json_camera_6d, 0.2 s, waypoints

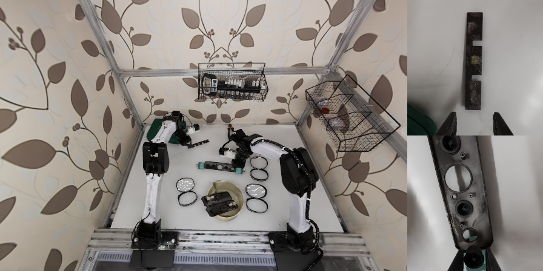R 175 165 948, -19 58 79, 35 -71 61, 20. L -94 41 1068, 39 46 80, 42 68 -60, 37. Camera 887, -4 -66 -75
{"right": {"position": [0.175, 0.165, 0.948], "rotation": [-0.917, -0.395, 0.065, 0.351, -0.714, 0.605], "gripper": 0.020}, "left": {"position": [-0.094, 0.041, 1.068], "rotation": [0.818, -0.571, -0.068, 0.423, 0.677, -0.603], "gripper": 0.037}}

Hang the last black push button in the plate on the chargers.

{"right": {"position": [0.166, 0.169, 0.951], "rotation": [-0.925, -0.379, 0.035, 0.319, -0.721, 0.615], "gripper": 0.016}, "left": {"position": [-0.091, 0.044, 1.078], "rotation": [0.837, -0.544, -0.050, 0.405, 0.679, -0.613], "gripper": 0.038}}
